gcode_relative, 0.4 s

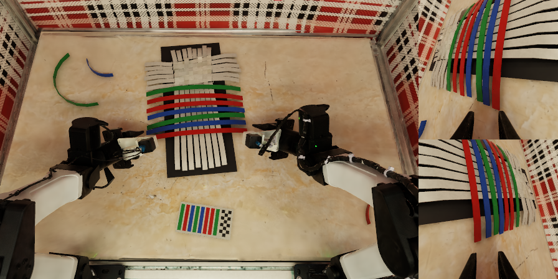R 367 -129 71, 53 64 -56, 79 -12 61, 26. L 349 184 60, 60 -54 -59, -78 -24 -57, 26. Camera -2 8 859, 40 -1 -92, -1 -100 1

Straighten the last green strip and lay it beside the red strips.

T1 G91 G1 X-33.0 Y1.8 Z23.3 A3.2 B8.5 C-13.7 S26.0
T2 G91 G1 X6.2 Y16.3 Z6.9 A-3.7 B10.9 C12.0 S26.0
